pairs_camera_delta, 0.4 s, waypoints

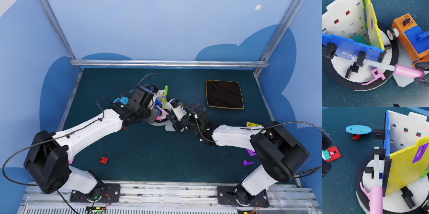R 39 39 846, -68 -24 69, 66 -61 44, 12. L -38 18 813, 33 -4 94, 87 39 -29, 28. Camera 847, 0 -57 -82

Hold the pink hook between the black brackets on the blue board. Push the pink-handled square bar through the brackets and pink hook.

R: position x=+1 y=+0 z=-6 rotation rx=-2.8 ry=+3.3 rz=+1.0 grip=-12 | L: rotation rx=+0.0 ry=-0.1 rz=+0.0 grip=+1
